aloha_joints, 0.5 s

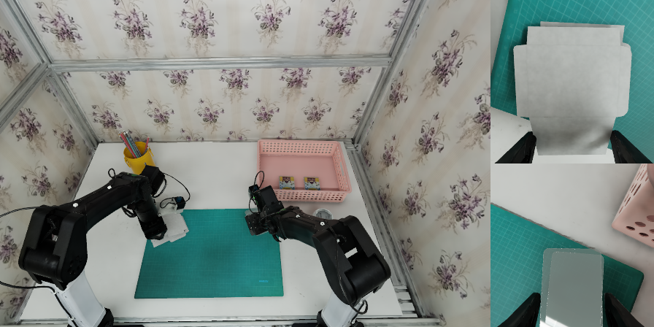R joints 26 98 50 -10 2 3, 348 -125 32, 49 22 -85, 40 -91 0, 60. L joints -16 105 73 -58 1 46, 311 217 49, -1 -1 -100, -87 -49 1, 68. Camera -115 -77 881, 64 0 -76, -1 -100 0
[-0.274, 1.834, 1.266, -1.013, 0.010, 0.796, 0.78, 0.461, 1.716, 0.867, -0.174, 0.030, 0.058, 0.69]

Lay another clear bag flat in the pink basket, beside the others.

[-0.347, 1.804, 1.306, -1.090, 0.009, 0.848, 0.74, 0.447, 1.574, 1.062, -0.494, 0.030, 0.051, 0.65]
